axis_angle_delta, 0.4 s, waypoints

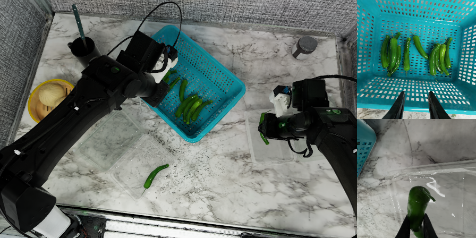R 347 -242 77, 16 26 -95, 6 -97 -25, 16. L 409 84 149, 32 -25 -91, -54 -84 4, 33. Camera 148 -3 756, 28 3 -96, 11 -99 0

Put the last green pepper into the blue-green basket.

right position: 1.9 3.6 5.8; rotation: -0.60 -0.70 0.40 12.7; gripper: 1.4
left position: -13.0 -1.0 1.5; rotation: -0.99 0.17 0.04 13.2; gripper: 3.3
